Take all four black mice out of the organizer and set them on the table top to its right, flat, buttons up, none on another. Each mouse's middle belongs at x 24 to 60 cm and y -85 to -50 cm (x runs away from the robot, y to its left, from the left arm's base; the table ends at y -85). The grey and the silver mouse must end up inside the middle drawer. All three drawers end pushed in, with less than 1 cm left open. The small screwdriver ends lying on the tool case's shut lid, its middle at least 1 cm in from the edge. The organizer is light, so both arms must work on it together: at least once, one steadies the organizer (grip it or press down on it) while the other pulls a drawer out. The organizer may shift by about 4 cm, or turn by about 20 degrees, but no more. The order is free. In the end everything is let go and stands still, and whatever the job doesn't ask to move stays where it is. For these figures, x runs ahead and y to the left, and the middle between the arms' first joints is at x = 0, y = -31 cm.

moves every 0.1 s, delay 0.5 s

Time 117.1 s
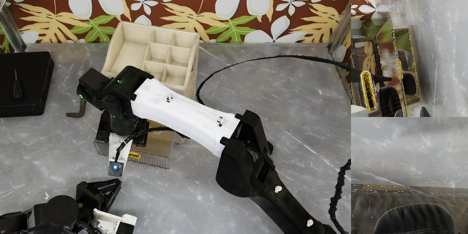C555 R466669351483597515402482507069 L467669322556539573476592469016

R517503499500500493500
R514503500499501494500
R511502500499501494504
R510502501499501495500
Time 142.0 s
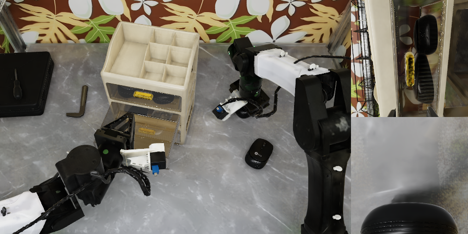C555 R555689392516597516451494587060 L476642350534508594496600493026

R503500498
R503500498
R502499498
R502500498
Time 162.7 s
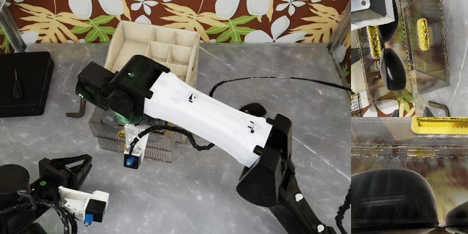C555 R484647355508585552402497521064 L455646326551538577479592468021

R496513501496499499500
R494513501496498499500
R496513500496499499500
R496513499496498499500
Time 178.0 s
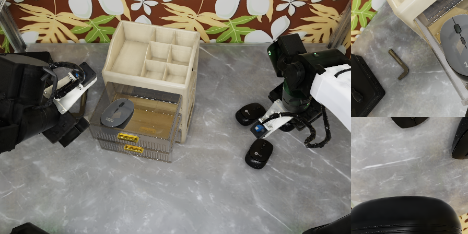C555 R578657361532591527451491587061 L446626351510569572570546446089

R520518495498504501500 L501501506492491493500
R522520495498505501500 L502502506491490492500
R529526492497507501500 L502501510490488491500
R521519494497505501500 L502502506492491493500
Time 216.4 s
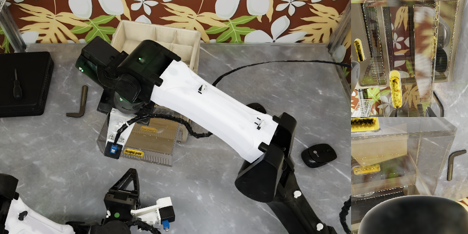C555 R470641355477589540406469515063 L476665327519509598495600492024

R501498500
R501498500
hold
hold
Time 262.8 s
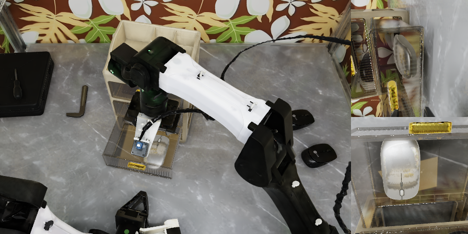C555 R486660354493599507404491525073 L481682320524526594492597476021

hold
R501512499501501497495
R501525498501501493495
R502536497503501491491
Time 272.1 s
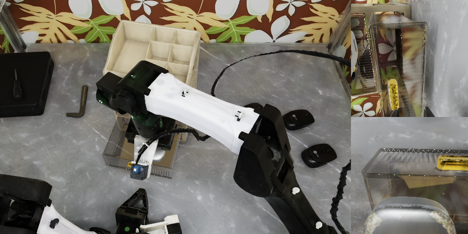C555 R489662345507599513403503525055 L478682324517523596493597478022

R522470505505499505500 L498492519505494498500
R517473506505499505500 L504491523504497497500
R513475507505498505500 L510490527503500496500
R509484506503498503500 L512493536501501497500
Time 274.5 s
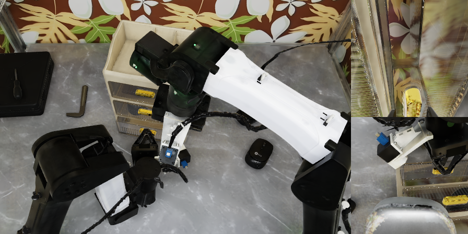C555 R501639345492597525404486523055 L481680365499514599498599486026

L505501503500503500500
L505501503
L505500502
L503499502
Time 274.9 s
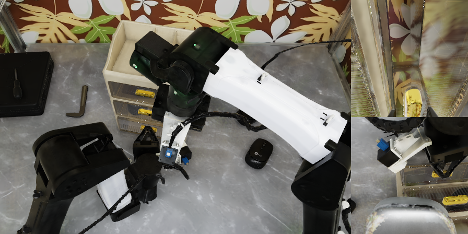C555 R501639345492597525404486523055 L482680366500514599498599486026

L502498501
L501498501
L501498501
hold
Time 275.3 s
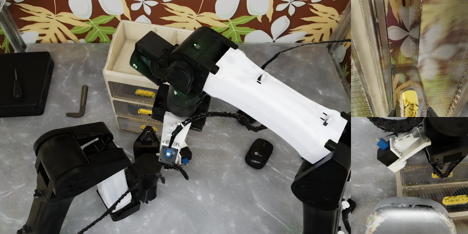C555 R501639345492597525404486523055 L482680367501514599497599486026

hold
hold
hold
hold
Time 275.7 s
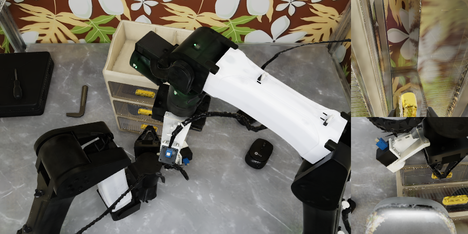C555 R501639345492597525404486523055 L483680367502514599497599486026

hold
hold
hold
L496500487
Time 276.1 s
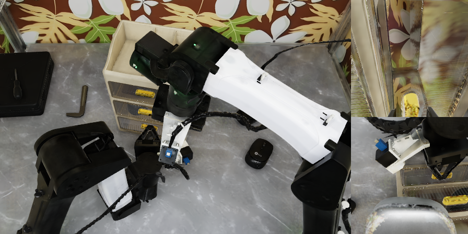C555 R501639346493597525404487523055 L483680367503514599498599486026

L493501474
L493484472501504500500
L495465477503508499500
L496446489505510496500
L499443495505512497500
L501464501502511502500
L504484505499509506500
L506503508497507508500
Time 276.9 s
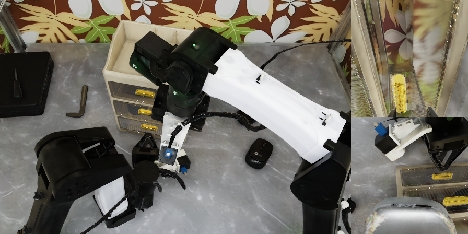C555 R501639346493597525404487523055 L481678360506514599496599486026

L508507509497505507500
L508502510498504504500
L508503508498503503500
L506504507498502503500
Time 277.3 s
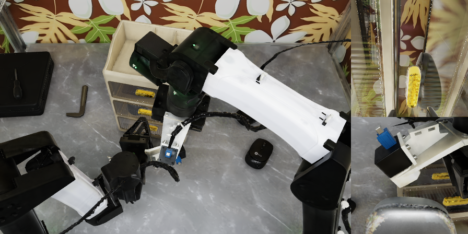C555 R501639345493597525404487523055 L480660361514505599503600494026

L505505506498502502500
L505504507499502502500
L504503506
L504502504
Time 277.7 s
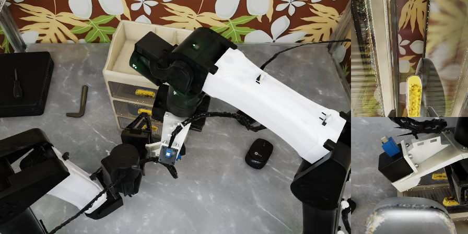C555 R501639345493597525404487523055 L481660365516507598499600493026

L504500501
L503500500
L503500500
L503500500
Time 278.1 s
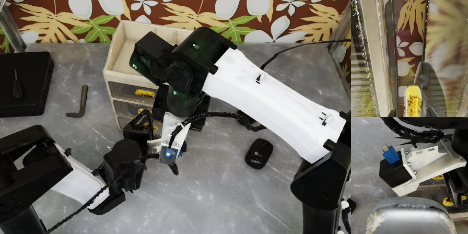C555 R501639345493597525404487523055 L482662367517508598498600492026

L502500500
hold
hold
hold
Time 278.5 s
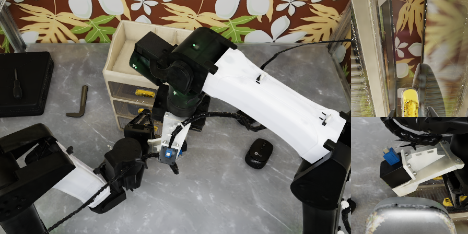C555 R501639345493597525404487523055 L482662367517509598497600492026

hold
L500500500499500500495
L500500500499500500495
L500499500500500500490
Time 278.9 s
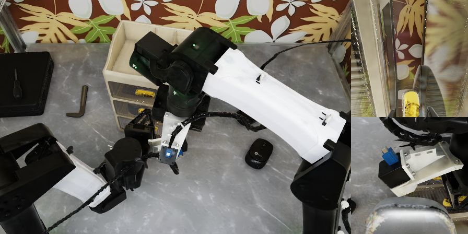C555 R501639345493597525404487523055 L483662368518508598497600492026

L500498500500500499490
L499497500501500499491
L499499499500500499493
L499499499500500500494
L499499499500500500495
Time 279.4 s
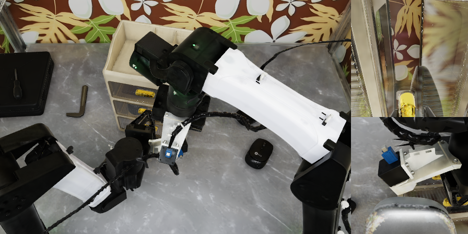C555 R501639345493597525404487523055 L483662368518510598496600491016

L499499499500500500495
L499499499500500500505
hold
hold
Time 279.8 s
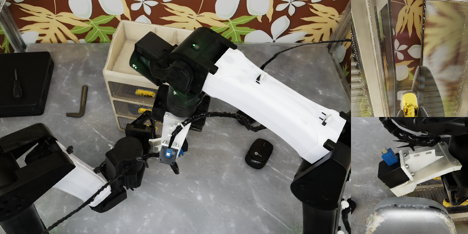C555 R501639345493597525404487523055 L483662368518509598497600491012

hold
L498500495
L497500490
L495500479
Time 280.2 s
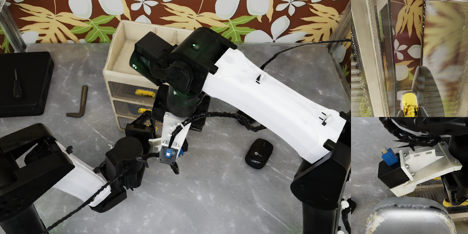C555 R501639345493597525404487523055 L483662368518509598497600491012

L493500471
L491500463
L490500459
L492500470
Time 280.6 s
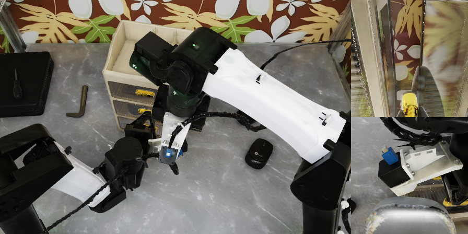C555 R501639345493597525404487523055 L483662367519510598497600491012

L492500469
L491500467
L491500463
L491500467
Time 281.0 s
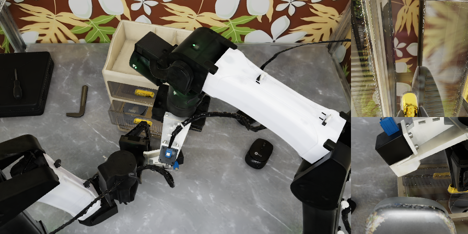C555 R501639345493597525404487523055 L480662356519510598497600491012

L494500477
L495499484
L497499490
L498499492
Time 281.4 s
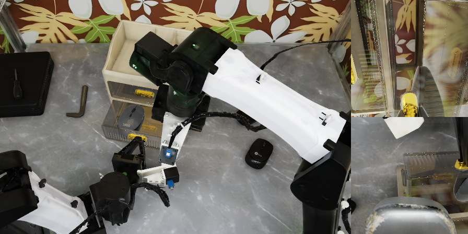C555 R501639345493597525404487523055 L477662345520509598497600491012

L499500495
L499499497
L499499498501498500516
L499499499501498500516
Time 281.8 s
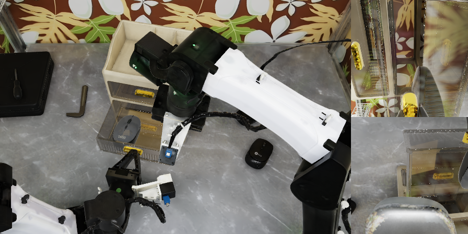C555 R501639345493597525404487523055 L476662339520509598497600491012

L499499499501499500511
hold
hold
L500502499
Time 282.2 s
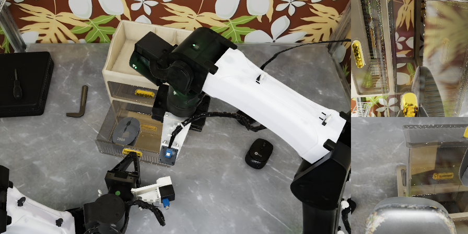C555 R501639345493597525404487523055 L476662338519509598497600492017

L500503500
L500502500
L497501490
L495501480
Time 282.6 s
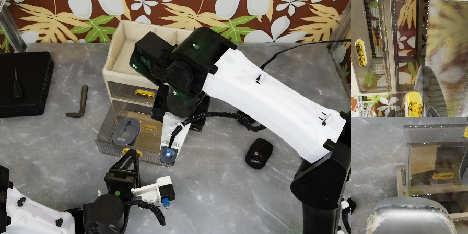C555 R501639345493597525404487523055 L476661337519508598498600493027

L496507473
L495513475
L494517480499496501500
L494519488499495500500
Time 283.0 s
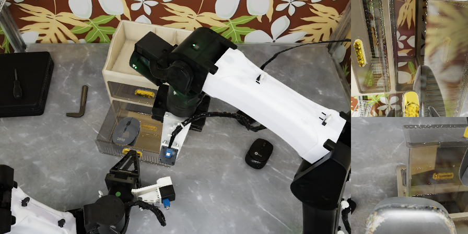C555 R501639345493597525404487523055 L476662337519508598497600493027

L496517494500495499500
L499517498500496500500
L501511498500497497500
L503505499500498493500
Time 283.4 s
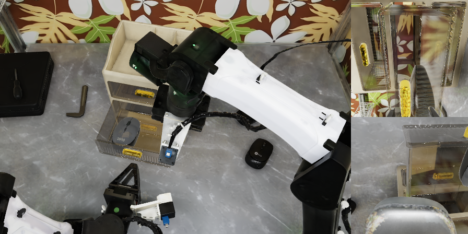C555 R501639345493597525404487523055 L477664327522508597496600493027

L505504498500498493500
L505504498499499494500
L506503498499499494500
L505503499499499495500
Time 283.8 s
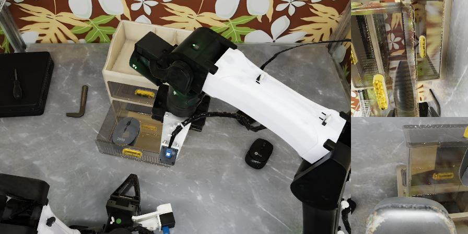C555 R501639345493597525404487523055 L476670326519509598491599493027

L503503500
L502503500
L502501500
hold
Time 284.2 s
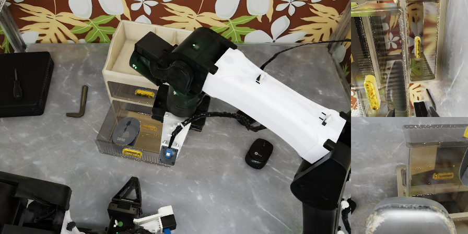C555 R501639345493597525404487523055 L477672325519508598494600493027

hold
hold
hold
hold
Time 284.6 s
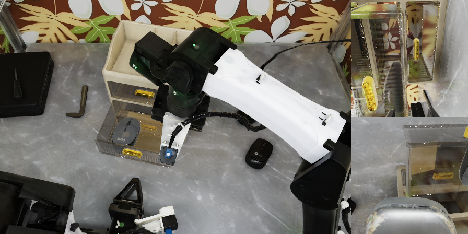C555 R501639345493597525404487523055 L477673325519509598496600492027

hold
hold
hold
hold
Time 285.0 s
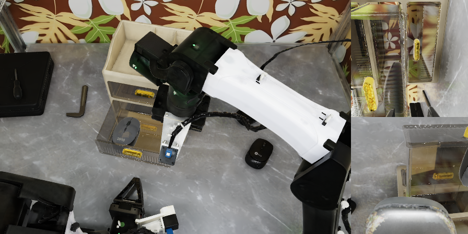C555 R501639345493597525404487523055 L478673325519508598498600492027

hold
R489510501498500499500
R479520503497500498500
R480518503497500498500
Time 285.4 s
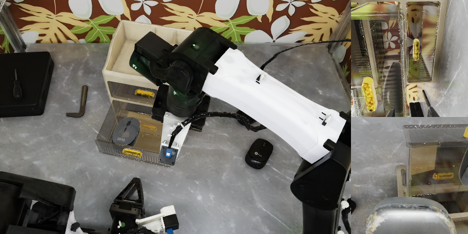C555 R501639345493597525404487523055 L478673325518508598497600492027

R477515505
R476507504
R474503505502501503500
R478504504
R481504504
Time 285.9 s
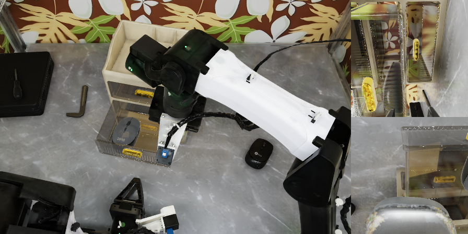C555 R498646347498598521403493524055 L478673325518508598497600492027

R485503503
R486500503501500503500
R488500502
R488500501
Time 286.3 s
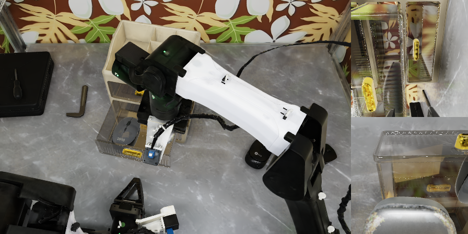C555 R492649349497598521403492524055 L478673325518508598497600492027

R488500502
R488501502
R489501501
R491499500
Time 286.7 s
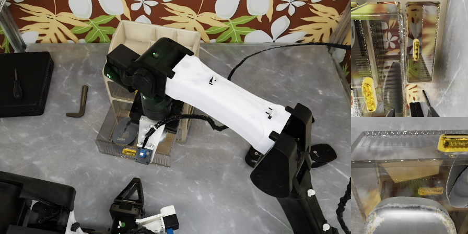C555 R489651351497598521403491525055 L478673325518508598497600492027

R493498499
R493496499
R494496499
R494496499
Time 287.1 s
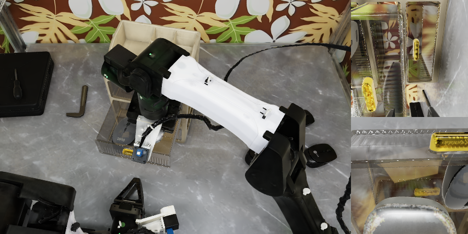C555 R487652352497598521403491524055 L478673325518508598497600492027

R495497499
R496498500
R498500500
hold
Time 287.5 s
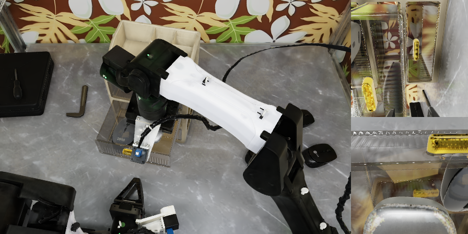C555 R486652352496598522403491524055 L478673325518508598497600492027

hold
hold
R501507499499500498500
R501513498498500497500
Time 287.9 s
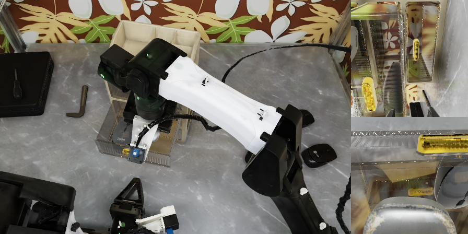C555 R485651351495597522404489524055 L478673325518508598497600492027

R501520497496500495500
R501526498495500493500
R501530498495500492500
R503529498495500492500
R504520497496500494500
R504517497496500495500
R504516498496500495500
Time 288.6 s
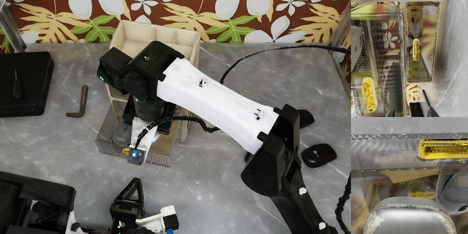C555 R485656351498598520403493525055 L478673325518508598497600492027

R504517498496500495500
R504516498496500495500
R504512498497500497500
R504510498498500497500
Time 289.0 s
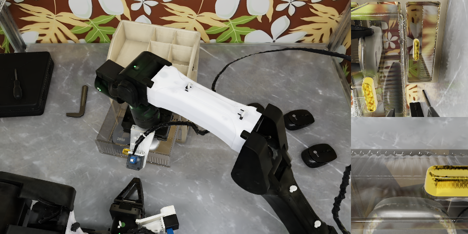C555 R485663351503599517403499525055 L478673325518508598497600492027

R504510498498500498500
R504509498
R504508498
R503504499
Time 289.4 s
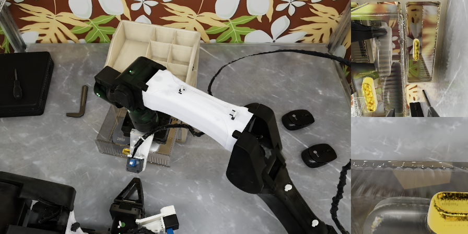C555 R485668351507599514403503525055 L478673325518508598497600492028

R503501499
R503501498
R503501498
R503501498
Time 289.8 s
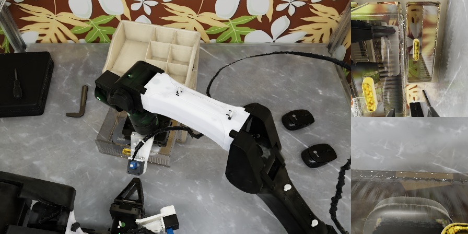C555 R485671351509599514403505525055 L478673325518508598497600492028

R503501498
R502501498
R502501498
R502501498
R502501498
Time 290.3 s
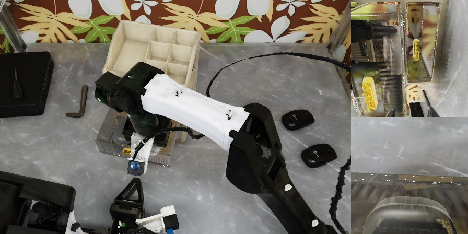C555 R485671351508599514403505525055 L478673325518508598497600492028

R502501498
R502501498
R502501497
R501501497498500499514
R501501497498500499507
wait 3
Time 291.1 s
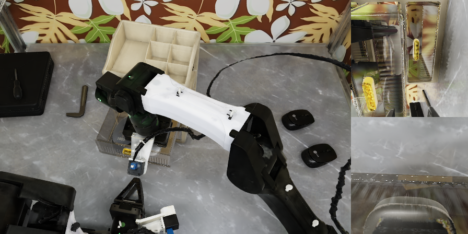C555 R485671351508599514403504525055 L478673325518508598497600492028

R500500502
R500500502
R500494503
R500489503502500501500
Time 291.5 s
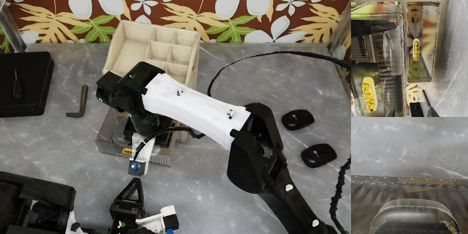C555 R486671350508599512403505525062 L478673325518508598497600492028

R499477503504500504500
R500466503506500507500
R499452504509500510500 L496491502
R500439504511500514500 L493482504
R510430500511500514500 L490473506
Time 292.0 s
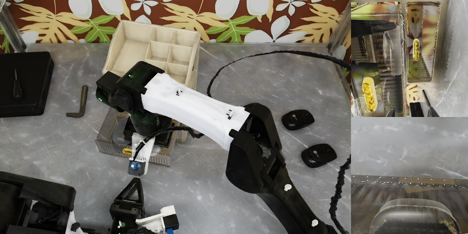C555 R486670350509599511403506525062 L478673325518508598497600492028

R520429497511500513500 L487473507500500503500
R526442494509500509500 L488485509500500508500
R527458493506499506500 L492498508500501511500
R523471496505499504500 L496506507500502512500
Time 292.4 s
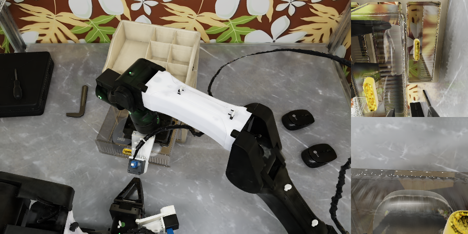C555 R486665350506599513403503525062 L478670325519508598499600492028

R519478498505499503500 L498505505500502509500
R515479498505499503500 L498503505500502506500
R509481500505499504500 L498502503499502503500
R508480501505499504500 L498502505
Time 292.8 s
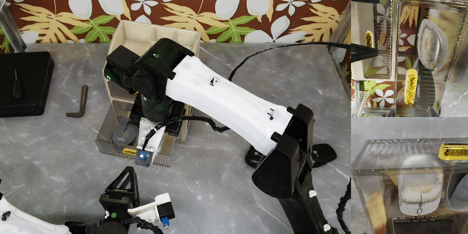C555 R492648348496598520404491525062 L475660327517506598505600493028

R509482501505499504500 L499502505
R510482500505499504500 L499504506
R510481499505499504500 L500504506
R509479500506499505500 L501503506
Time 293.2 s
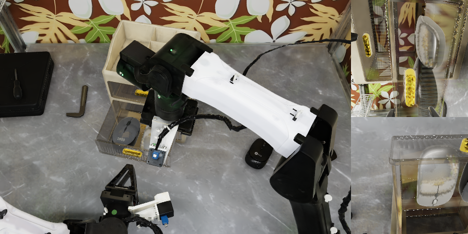C555 R496645346496598520404491525062 L475661328517507598498600493028

R508480501506499504500 L501502506
R507483501505500504500 L501501504
R504485503505500504500 L500501503
R504486503505500503500 L500501502
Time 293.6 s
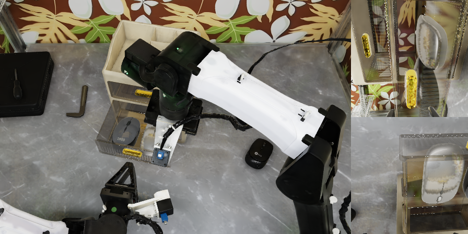C555 R499644345496598520404491525062 L475661330517508598497600492028

R503487502505500503500 L499502502
R503487502505499503500 L499502502
R503487503505500504500 L499502502
R502487503505500503500 L499502501
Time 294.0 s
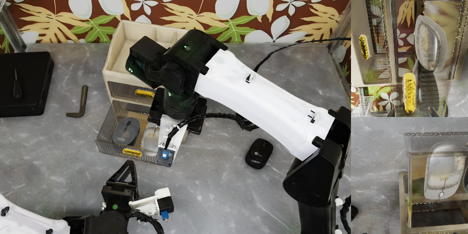C555 R500642345495598521404490525062 L475661331517508598497600492028

R500491503504500503500
R499496504
R498500503
R499501502
